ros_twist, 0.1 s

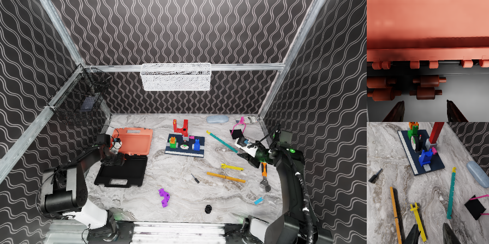R 298 -287 224, 52 54 -66, 84 -47 27, 29. L 334 363 48, 31 -1 -95, -3 -100 0, 52. Camera -82 -44 870, 66 4 -75, 3 -100 -3

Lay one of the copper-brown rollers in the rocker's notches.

right_twist: {linear: {x: 0.000, y: 0.000, z: 0.000}, angular: {x: 0.00, y: 0.00, z: 0.00}}
right_gripper: {position: 0.028}
left_twist: {linear: {x: 0.001, y: -0.003, z: -0.017}, angular: {x: 0.00, y: 0.00, z: 0.00}}
left_gripper: {position: 0.052}
